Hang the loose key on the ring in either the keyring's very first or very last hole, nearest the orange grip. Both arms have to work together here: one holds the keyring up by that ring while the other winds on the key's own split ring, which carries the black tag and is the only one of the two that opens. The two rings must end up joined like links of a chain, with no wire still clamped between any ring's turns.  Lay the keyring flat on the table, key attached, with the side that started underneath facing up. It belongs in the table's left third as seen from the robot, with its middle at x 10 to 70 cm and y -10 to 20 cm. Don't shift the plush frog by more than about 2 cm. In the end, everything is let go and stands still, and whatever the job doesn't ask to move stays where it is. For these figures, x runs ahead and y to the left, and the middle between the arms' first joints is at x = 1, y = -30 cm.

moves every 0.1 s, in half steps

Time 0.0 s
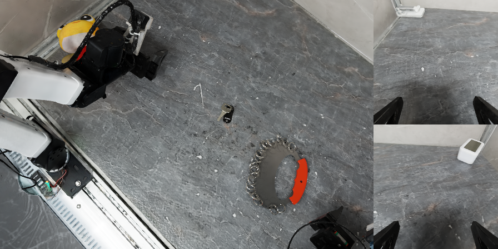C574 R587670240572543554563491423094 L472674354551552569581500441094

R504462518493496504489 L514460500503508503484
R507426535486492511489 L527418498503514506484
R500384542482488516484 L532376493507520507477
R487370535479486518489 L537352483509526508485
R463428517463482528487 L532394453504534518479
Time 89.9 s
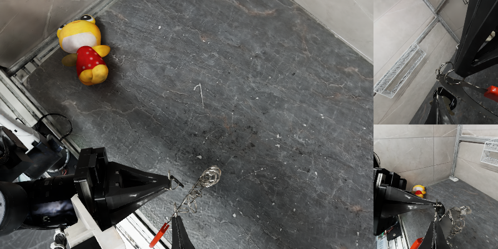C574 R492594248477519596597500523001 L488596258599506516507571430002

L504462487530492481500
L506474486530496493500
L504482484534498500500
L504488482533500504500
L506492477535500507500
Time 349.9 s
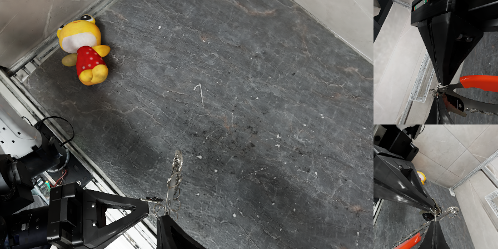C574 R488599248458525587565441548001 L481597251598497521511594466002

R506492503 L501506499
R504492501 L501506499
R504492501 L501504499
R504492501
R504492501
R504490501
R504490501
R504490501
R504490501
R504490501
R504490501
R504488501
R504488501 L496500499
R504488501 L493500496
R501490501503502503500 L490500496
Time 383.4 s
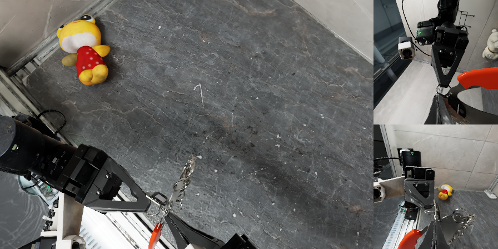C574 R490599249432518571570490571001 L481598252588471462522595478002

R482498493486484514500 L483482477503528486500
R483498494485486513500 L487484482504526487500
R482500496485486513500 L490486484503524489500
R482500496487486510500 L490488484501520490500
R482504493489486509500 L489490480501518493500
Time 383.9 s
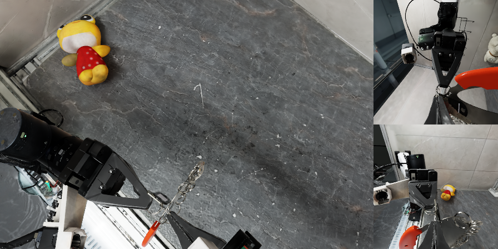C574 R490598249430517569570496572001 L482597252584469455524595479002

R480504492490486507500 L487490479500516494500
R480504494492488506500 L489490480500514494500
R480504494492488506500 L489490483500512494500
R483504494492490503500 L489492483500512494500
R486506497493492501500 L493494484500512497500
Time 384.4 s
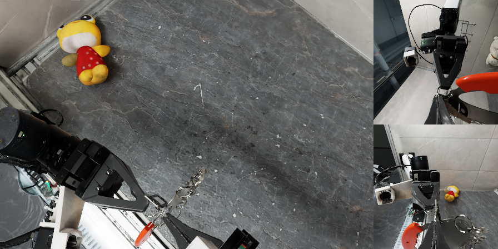C574 R489597248427516566567500575001 L481596251581466453526594478002

R490508496494494500500 L494498486501510499500
R494512497494498500500 L497504489501508501500
R500512500 L499504493
R501510501
R504508501
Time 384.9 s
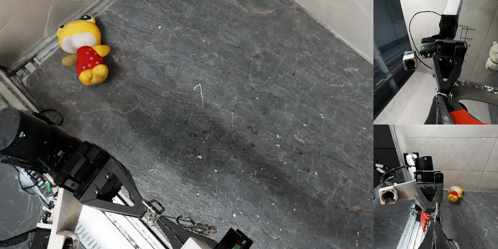C574 R487597248424517563564501577001 L480596250579466449525594477002

R506508503
R506508503
R504506504
R504506504
R504504504
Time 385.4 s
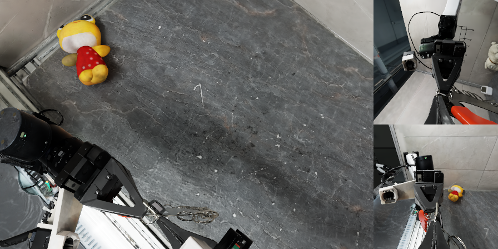C574 R487598248424517563564501577001 L480596250579467449524594477002

R504504504
R504504504 L499496501
R504504504
R503504503
R503504503
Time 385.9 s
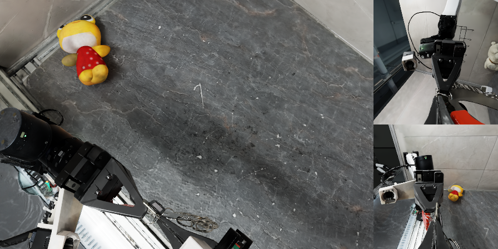C574 R487598248424517563564502577001 L480596250579467449524594477002

R503504503
R503504503
R503502503
R503502503
R503502503
hold
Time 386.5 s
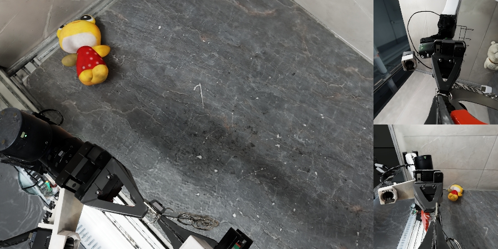C574 R487598248425518564565502576001 L480597250580467449524594477002

hold
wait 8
R499500499500494500500 L497494497503504494500
R496500496500486500500 L493492493506510491500
R497500497500482500500 L493492493507514490500
R494496492503478500500 L489490492507516487500
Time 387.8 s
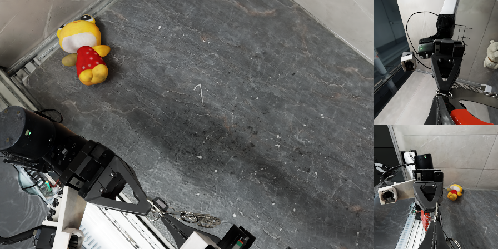C574 R489599249425518563564501577001 L482597250580468448524595479002

R493490487503474500500 L486486489508518486500
R489486486504472501500 L483484486508520486500
R489486489501474501500 L487488487507518487500
R489486489501476501500 L489490489507518490500
R490484487501480501500 L486488489504516490500
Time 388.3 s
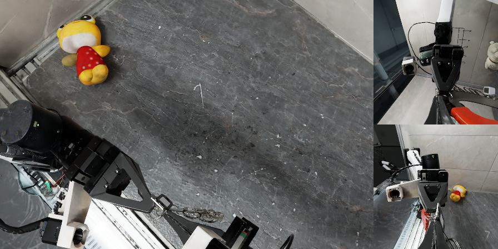C574 R489599249420518558559500581001 L482598251577468444526595482002

R489486486501482501500 L484488487503514491500
R489488486500484503500 L486488486501514493500
R487490487500486503500 L486492486501512496500
R489488489500488503500 L487492487501512496500
R489488489500488503500 L489492489500510497500
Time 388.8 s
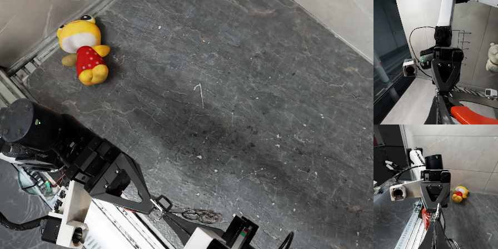C574 R489599249418517555555500583001 L482597250574467442527594482002

R490488490500490503500 L493496490501508499500
R494490492501494501500 L493496493500506500500
R496494496 L496498493
R497496497 L497500494
R499496499 L499500496
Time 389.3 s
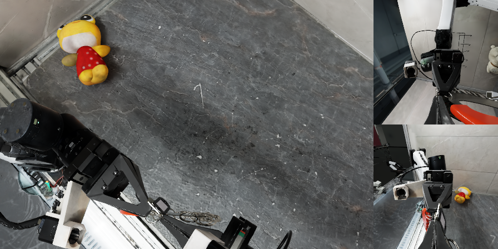C574 R488598248417517552553501585001 L481597250573467440528594482002

R499494499 L499500496
R499494499
R499496499
R499496499
R499496499
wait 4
R499498501506494497500 L501500499500498500500
R497498500511492491500 L503502500499496501500
R499496499516490490500 L503502500499494501500
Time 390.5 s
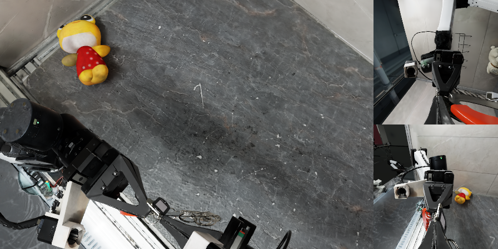C574 R488598248416517551552498586001 L481597250573467440528594481002

R499494499518490490500 L504502501497490503500
R500494500518490490500 L506502503499488504500
R501496501517490491500 L507504504499486504500
R501498504516490490500 L509506506499486504500
R503498503516492490500 L510506507499486504500
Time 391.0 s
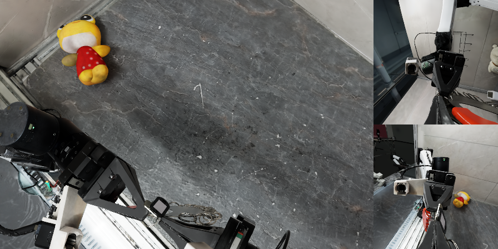C574 R488597248414517547546487588001 L481596249574466442529594481002

R503498503517492489500 L509506506499486504500
R503500503517492489500 L510508504499486507500
R501502504516492490500 L510510504499486507500
R501502504516492490500 L510510507499486507500
R503502503516492490500 L510510507499486507500
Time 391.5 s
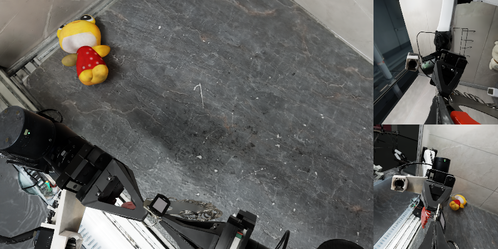C574 R488597248412517545540475588001 L481595249577465446530594481002

R503502503516490490500 L511510506499486507500
R501502501516490490500 L510512504500486506500
R500502503514490491500 L510512504501486507500
R500504503514492491500 L510512504501486507500
R500506503514492491500 L510512504500486508500
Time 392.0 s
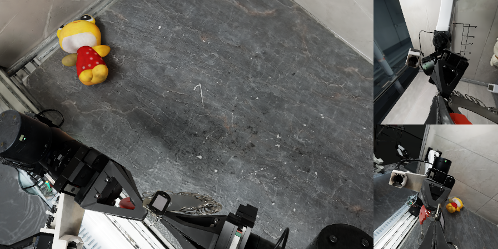C574 R488597249411518542534465587001 L480595249579465451530594482002

R501506504513492490500 L510512504501488507500
R503508506513492490500 L507508504500488506500
R503508506513492490500 L507506504499488504500
R501510501513492490500 L507508501500488506500
R501510501511492491500 L506508503501488504500
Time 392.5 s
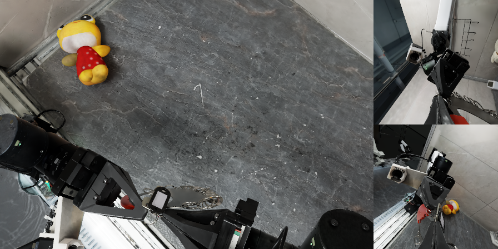C574 R488596249410519539527455585001 L480595249582464455531593482002

R501510501511492491500 L506508503501488504500
R501508504510492493500 L504508501501488504500
R503506506510492493500 L504506499501490504500
R503506506506494494500 L503508500501492504500
R501508504 L506508500501494504500
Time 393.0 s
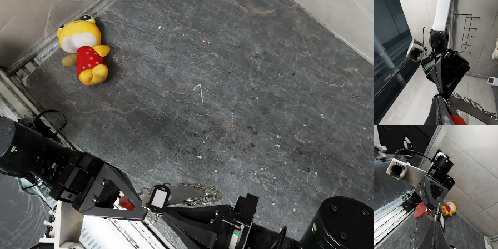C574 R489596250409520537522448583001 L481595249584464459531593482002

R500508503 L504508499501498504500
R500508503 L504508499
R500508503 L504508499
R500508503 L504508499
R500508503 L504508499
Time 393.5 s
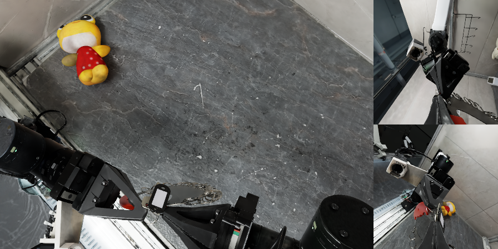C574 R489596250409520536521446582001 L481595249584464459531593482002

R500508503 L504508499
R500506503 L504508499
R500508503 L504508499
R500508503 L504508499
R500508503 L504508499
R500506503 L504508499
R500506503 L504508499501498504514
R500508503 L504508499501498504506
R496502496497496503500 L509506508501492504500
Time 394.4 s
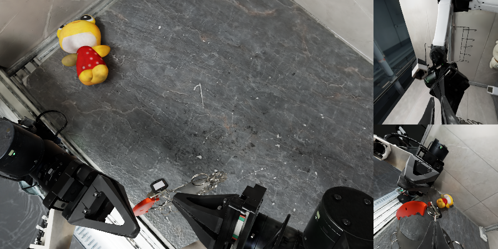C574 R492600254413525542524447581001 L478595244579464450530593481011

R480484472500486508500 L523506534497478506500
R477478466503484511500 L526506539496474507500
R480478466503484511500 L523502537496476504500
R479480468503484511500 L520500534496478504500
R481486473500486508500 L516498527496482501500
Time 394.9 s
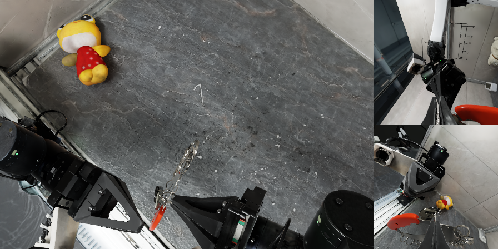C574 R491598253412523541523446581001 L479596246582466453529594483007

R486494480499490507500 L510498521496486501500
R493502490496494504500 L506498514497490500500
R499504496 L503498508
hold
R501504501
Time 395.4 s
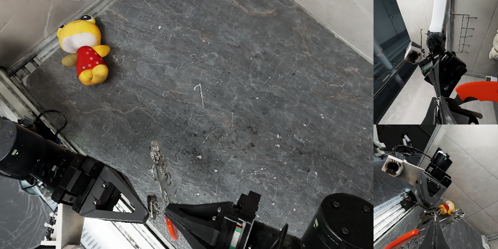C574 R489597251410521537522446582001 L481596248585466459529594484007

R501506501
R501504501 L497498497
R501504501
R501504504
R501502504
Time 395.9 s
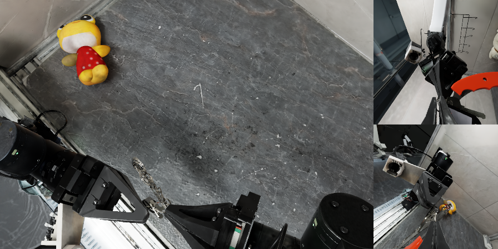C574 R489597251410521537522448582001 L481596248585466459529594484007

R501502504
R501502504
R501500504
hold
hold
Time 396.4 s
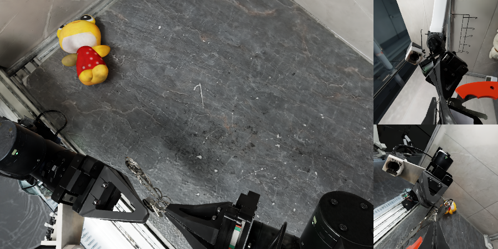C574 R489598251410521537522448583001 L481596248585466459530594484007

hold
hold
hold
hold
hold
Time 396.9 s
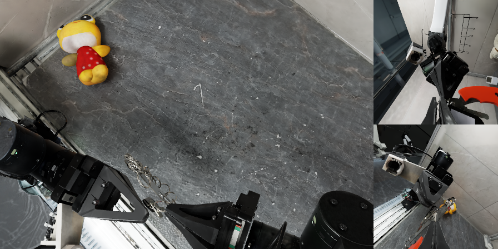C574 R489598251410521537521448583001 L481596248584466459530594483007

hold
hold
hold
hold
hold
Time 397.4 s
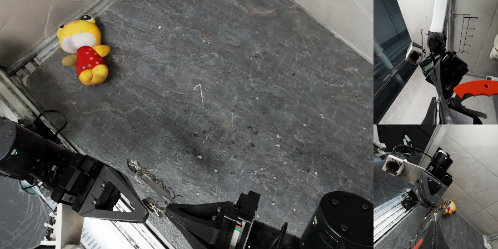C574 R489597251410521537521447582001 L481596248584466459530594483007

hold
hold
hold
hold
hold
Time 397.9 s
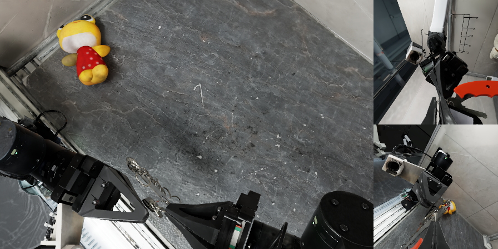C574 R489597251410521537521447582001 L481596248584466459530594483007

hold
hold
hold
hold
hold
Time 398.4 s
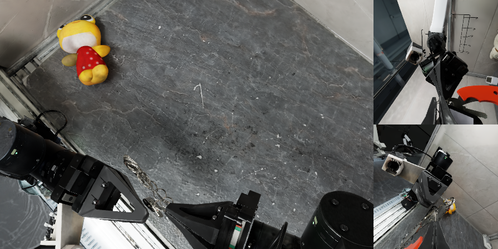C574 R489597251410521537522447582001 L481596248584466459530594483007

hold
hold
hold
hold
hold
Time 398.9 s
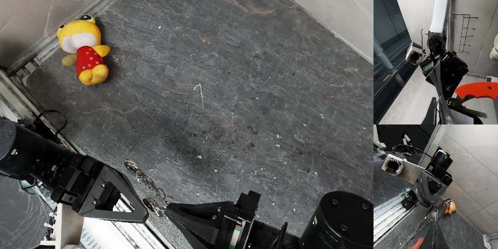C574 R489598251410521537522447582001 L481596248584466459530594483007

hold
hold
hold
hold
hold
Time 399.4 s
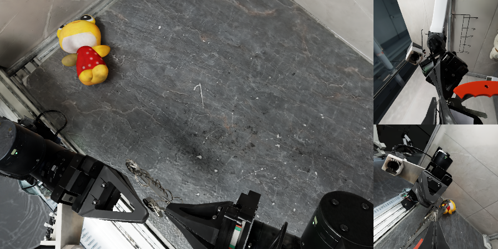C574 R489598251410521537522447582001 L481596248584466459530594483007

hold
hold
hold
hold
hold
